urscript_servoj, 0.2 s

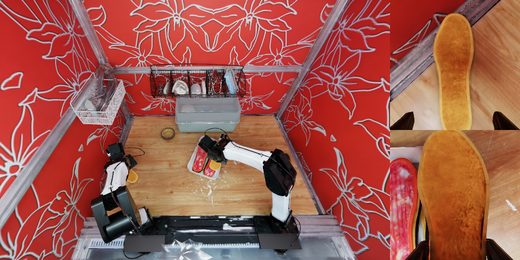R joints 48 112 85 -50 28 66, 341 -61 89, 47 -17 -86, -39 -92 -3, 60. L joints 26 75 45 -30 -10 -17, 267 468 96, 36 37 -86, 72 -69 0, 82. Camera -133 76 886, 64 0 -77, -1 -100 0
servoj([0.8355, 1.9592, 1.4815, -0.8702, 0.4971, 1.1553]) # right
rq_move(95) # right
servoj([0.4507, 1.3026, 0.7774, -0.5186, -0.1756, -0.2999]) # left
rq_move(36) # left

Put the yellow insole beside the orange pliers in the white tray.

servoj([0.9183, 2.0358, 1.6256, -0.9844, 0.5635, 1.2787]) # right
rq_move(128) # right
servoj([0.4515, 1.3021, 0.7782, -0.5240, -0.1747, -0.2990]) # left
